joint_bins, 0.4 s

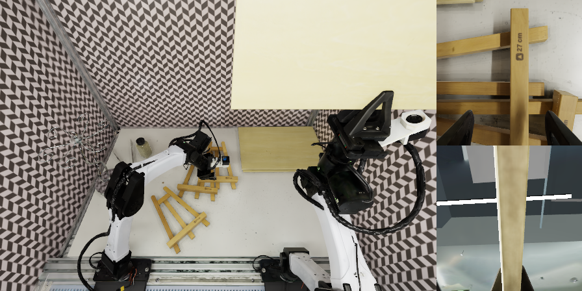R joints 0 60 68 81 0 90, 140 -304 688, 5 -1 100, 100 0 -5, 9. L joints -36 121 98 -44 18 51, 372 -28 96, 10 -47 -88, -99 -2 -10, 58. Camera -110 -59 881, 63 1 -78, 0 -100 -1

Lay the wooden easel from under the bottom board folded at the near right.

128 128 128 128 128 128 0 127 134 107 151 130 125 159
